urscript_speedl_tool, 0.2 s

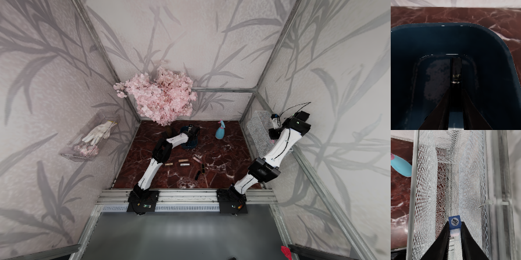R 511 555 428, 20 84 50, 97 -24 1, 20. L -29 874 643, -3 76 64, 100 1 4, 19. Camera 899, 1 77 64, 100 -2 0

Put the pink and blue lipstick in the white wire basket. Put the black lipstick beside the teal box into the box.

speedl(in_tool([-0.016, 0.003, 0.019, 0.02, -0.11, 0.04]), a=5) # right
rq_move(234) # right
speedl(in_tool([0.001, -0.001, 0.000, 0.00, 0.00, 0.00]), a=5) # left
rq_move(224) # left
